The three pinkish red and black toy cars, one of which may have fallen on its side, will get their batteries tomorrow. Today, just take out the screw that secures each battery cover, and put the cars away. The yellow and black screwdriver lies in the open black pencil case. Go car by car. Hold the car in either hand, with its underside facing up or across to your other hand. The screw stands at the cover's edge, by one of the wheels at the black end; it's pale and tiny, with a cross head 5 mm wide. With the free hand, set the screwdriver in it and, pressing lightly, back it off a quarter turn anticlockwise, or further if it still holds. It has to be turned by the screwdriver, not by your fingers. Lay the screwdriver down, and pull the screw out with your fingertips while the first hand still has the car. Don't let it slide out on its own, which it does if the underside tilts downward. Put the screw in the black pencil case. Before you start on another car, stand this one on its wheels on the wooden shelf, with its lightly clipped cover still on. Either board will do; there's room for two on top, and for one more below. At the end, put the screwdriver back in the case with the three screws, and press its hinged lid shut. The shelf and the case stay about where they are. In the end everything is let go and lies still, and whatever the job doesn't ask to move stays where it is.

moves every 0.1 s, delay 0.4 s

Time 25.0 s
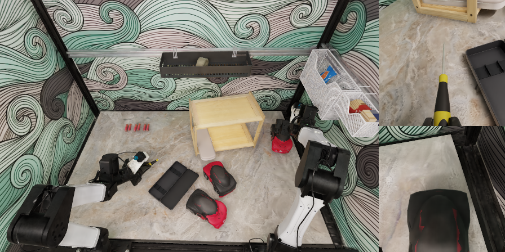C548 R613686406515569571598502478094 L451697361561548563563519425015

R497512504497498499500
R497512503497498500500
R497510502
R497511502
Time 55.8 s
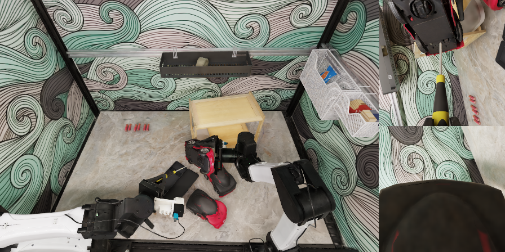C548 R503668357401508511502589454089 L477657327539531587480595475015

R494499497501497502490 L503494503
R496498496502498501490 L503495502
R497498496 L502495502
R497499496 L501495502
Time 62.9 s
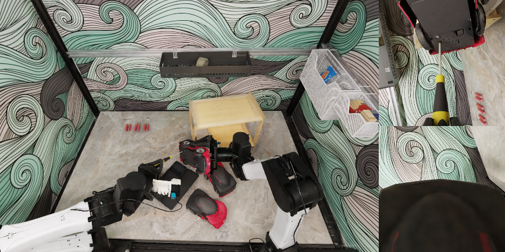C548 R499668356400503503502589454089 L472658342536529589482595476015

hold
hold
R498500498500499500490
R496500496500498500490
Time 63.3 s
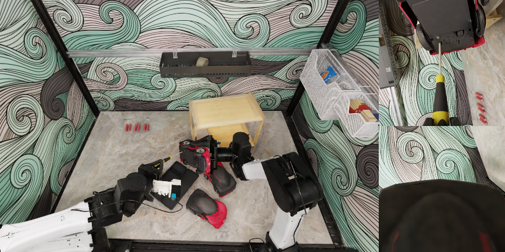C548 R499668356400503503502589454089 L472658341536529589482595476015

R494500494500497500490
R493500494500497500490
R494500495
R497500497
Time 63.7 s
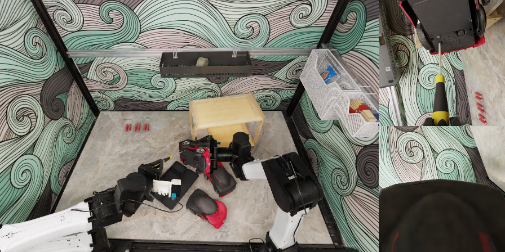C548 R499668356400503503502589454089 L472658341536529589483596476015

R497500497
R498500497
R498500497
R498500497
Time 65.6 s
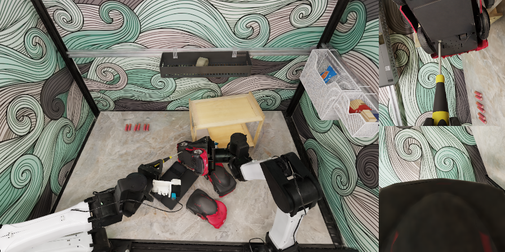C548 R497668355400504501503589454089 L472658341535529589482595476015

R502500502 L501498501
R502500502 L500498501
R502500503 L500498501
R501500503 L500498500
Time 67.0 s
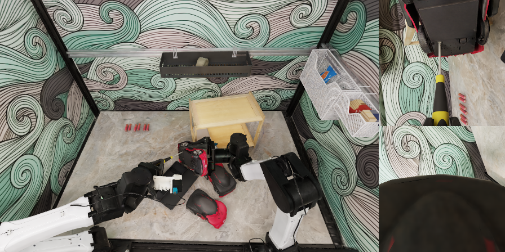C548 R497668354400503500503589454089 L473658342534539585494592460015

L502501497477492479490
L502500496476492480490
L502500496476492480490
L502500496476492480490
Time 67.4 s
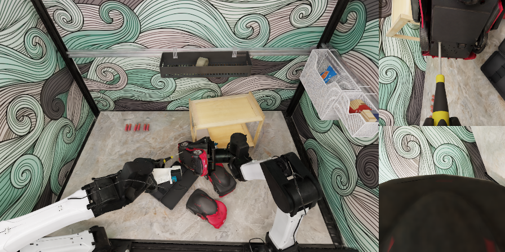C548 R497668354400503500503589455089 L473658342535551579514580442015

L502500495477492480490
L502500495477492480490
L502500495477493481490
L502500495476493481490
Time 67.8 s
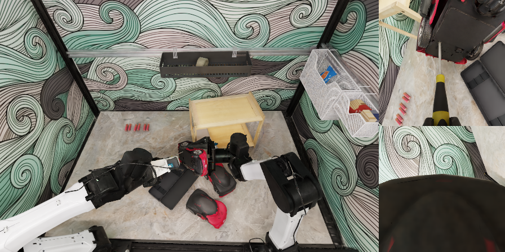C548 R497668354400503500503589455089 L473658342539561569536558427015

L503500495476493481490
L503500495476493481490
L503500494476493481490
L503499494476493481490
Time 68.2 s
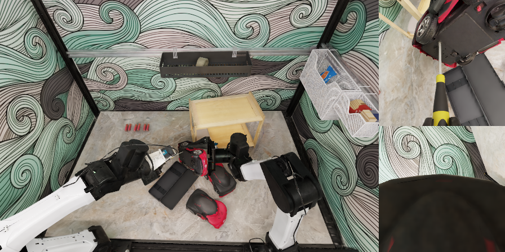C548 R497668354400503500503589455089 L473658342544567560550537422015

L503499494476494481490
L503499494476494481490
L503499494477494481490
L503499493477494481490
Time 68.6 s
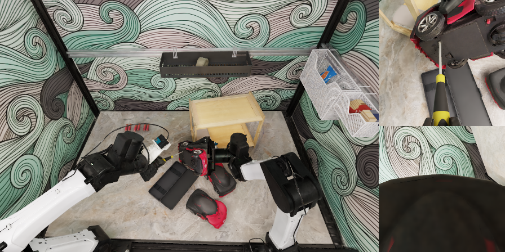C548 R497668354400503500503589455089 L473657342552570549562509422015

L503498493476494481490
L503499494476494481490
L504499494476495481490
L503499494476495481490
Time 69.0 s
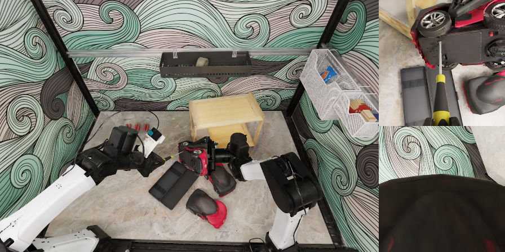C548 R497668354400503500503589455089 L473657342562569538568477430015

L504499494476495481490
L504499494477495481490
L504499494477495480490
L504500494477495480490
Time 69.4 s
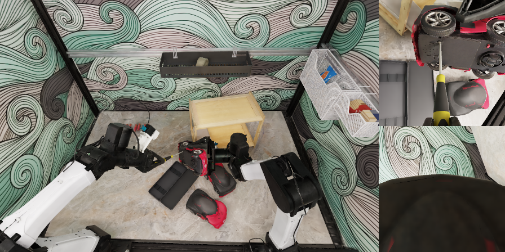C548 R497668354400503500503589455089 L473656343571564529567451444015

L504500494477495479490
L504499495477495479490
L504499495477495479490
L504498495477495479490
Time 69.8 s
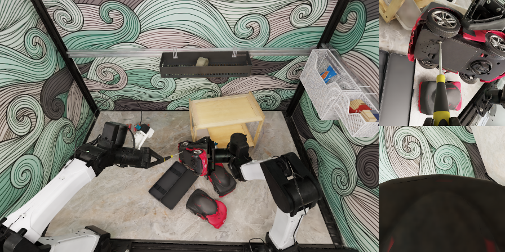C548 R497668354400503500503589455089 L473656343579557522561430464015

L504498495478495479490
L504497494478495479490
L504496494478495480490
L503495494478495480490
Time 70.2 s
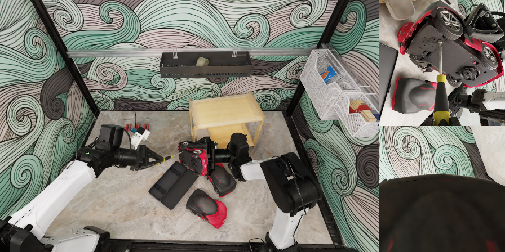C548 R497668354400504500503589454089 L473656343587546519549414486015

L503495494478495479490
L502495494484498484490
L502495494491500490490
L498493491496502494490
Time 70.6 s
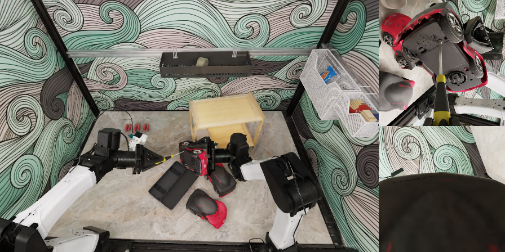C548 R497668354400504500503589454089 L473657344592534519532406510015

L494493488499503496490
L494494486500504497490
L493495484501504497490
L493499486
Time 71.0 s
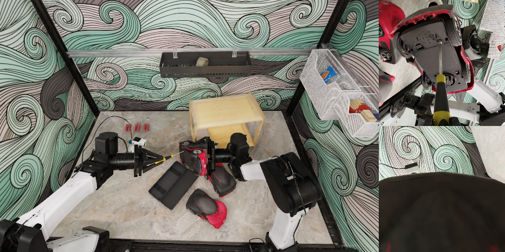C548 R497668354400503500503589454089 L473657344594526520521405525015

L491502487
L491504487
L491505487
L493505489
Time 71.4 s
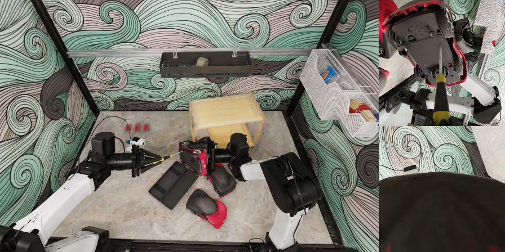C548 R497668354400503500503589455089 L471653342596522518518404523015

L495506491
L497506493
L498505493
L498504494
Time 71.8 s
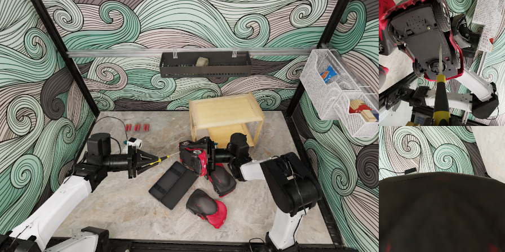C548 R497668354400503500503589455089 L469652340596522518518404523015

L498504494
L498504495
L499505497
R500500501500500500487 L499505498
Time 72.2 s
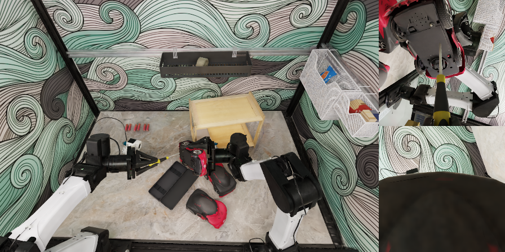C548 R497668354400503500503589455089 L469653339596522517518404523015

R500500501500500500487 L500503499
R500500501500500500487
hold
hold
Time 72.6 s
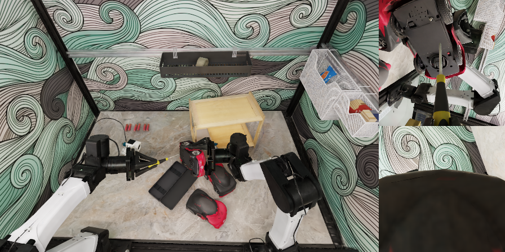C548 R497668354400503500503589454084 L469653338596523517518404523015

L492508503507499504490
L484516505515498507490
L478524507521498511490
L477528506524499513490
L479529508526500514490
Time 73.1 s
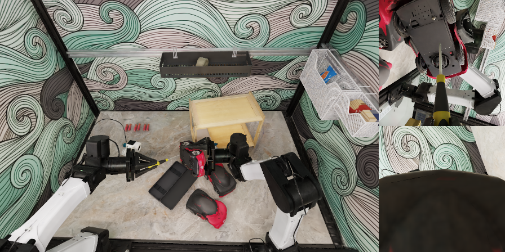C548 R497668354400503500503589454084 L468654338596523517519404522015

L480532511527500516490
L483535514527501517490
L485535518527501518490
L488534521527501519490
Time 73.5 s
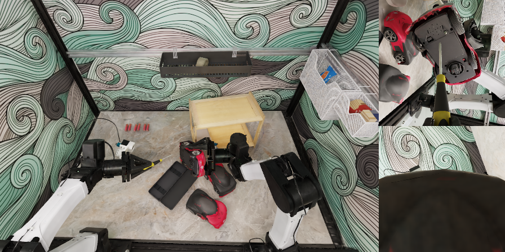C548 R497668354400503500503589454084 L462659340593527524526404506015

L490532524528501519490
L492530527529501520490
L493530530529501520490
L495529531529501521490
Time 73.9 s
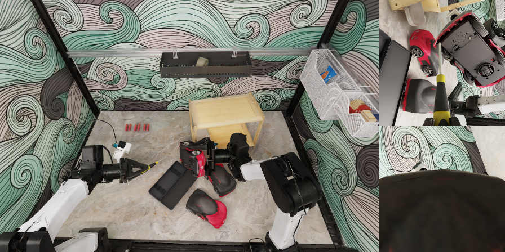C548 R497668354400503500503589454084 L457670342590533529539409484015

L496528532529501521490
L497527532529502522490
L497526533529502522490
L496525533528503523490
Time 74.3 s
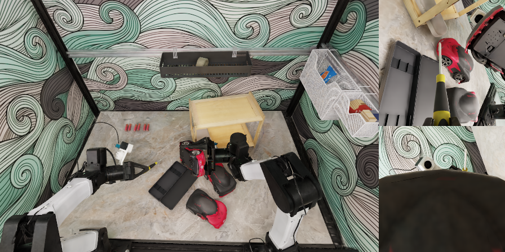C548 R497668354400503500503589455084 L454681349583541537554425461015

L497525532528503523490
L496526532527503523490
L497527531526503524490
L496528529526504524490
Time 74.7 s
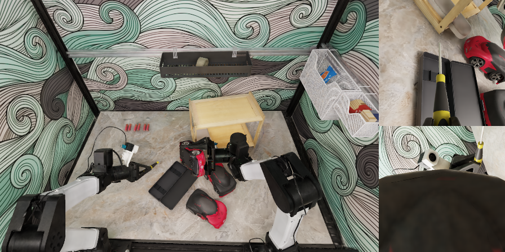C548 R497668354400503500503589455084 L454691355577547543564447444015

L496527527526504525490
L496526522521503519490
L497525518516501514490
L498519514512500509490
